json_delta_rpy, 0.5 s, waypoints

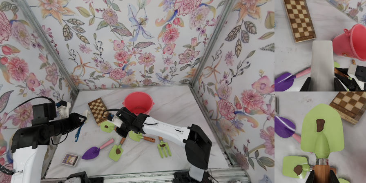R 255 112 147, 20 59 -78, 91 -40 -7, 21. L 250 278 295, 62 -28 -73, 18 -86 48, 33. Camera -58 -13 822, 68 -1 -73, -5 -100 -3

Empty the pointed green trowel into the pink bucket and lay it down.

{"right": {"position": {"x": 41.1, "y": -113.9, "z": 107.9}, "rotation": {"roll": 1.7, "pitch": 0.8, "yaw": -8.8}, "grip": 0.00}, "left": {"position": {"x": 33.4, "y": -99.4, "z": 1.7}, "rotation": {"roll": 0.5, "pitch": 1.9, "yaw": -18.4}, "grip": 0.00}}
